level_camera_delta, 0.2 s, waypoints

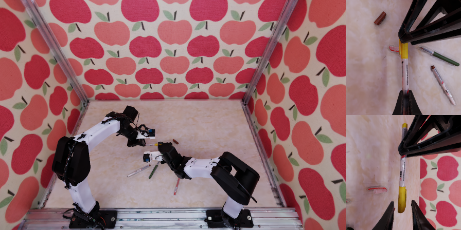R -72 789 438, -43 48 76, -3 -85 52, 28. L -163 789 452, 43 90 0, 0 0 -100, 9. Camera 886, -1 77 64, 100 1 0

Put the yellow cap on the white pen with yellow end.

R500499500499500500501 L506496496498501496491
